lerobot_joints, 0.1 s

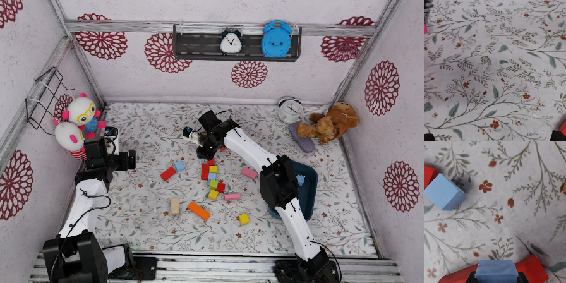R joints 37 139 126 -56 -13 -25, 420 66 82, 16 40 -90, 91 -41 -2, 29. L joints 13 71 47 -19 10 8, 356 355 172, 76 -1 -65, -1 -100 0, 89. Camera -146 18 981, 57 1 -82, 2 -100 1
{"right_j1.pos": 36.8, "right_j2.pos": 138.7, "right_j3.pos": 125.9, "right_j4.pos": -55.6, "right_j5.pos": -13.4, "right_j6.pos": -25.2, "right_grip.pos": 32, "left_j1.pos": 12.7, "left_j2.pos": 71.0, "left_j3.pos": 47.4, "left_j4.pos": -18.7, "left_j5.pos": 9.7, "left_j6.pos": 8.2, "left_grip.pos": 99}

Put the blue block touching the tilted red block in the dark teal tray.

{"right_j1.pos": 33.3, "right_j2.pos": 130.8, "right_j3.pos": 119.0, "right_j4.pos": -56.6, "right_j5.pos": -15.0, "right_j6.pos": -29.6, "right_grip.pos": 25, "left_j1.pos": 12.7, "left_j2.pos": 71.0, "left_j3.pos": 47.4, "left_j4.pos": -18.7, "left_j5.pos": 9.7, "left_j6.pos": 8.2, "left_grip.pos": 99}
